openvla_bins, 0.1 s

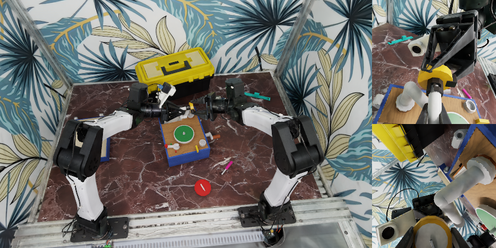R 29 -69 877, -92 -1 39, 13 93 35, 43. L -18 -52 879, 96 1 27, 22 55 -80, 13. Camera 882, -1 -55 -84

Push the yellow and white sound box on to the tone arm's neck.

128 128 128 116 130 127 0 128 128 128 128 128 128 0
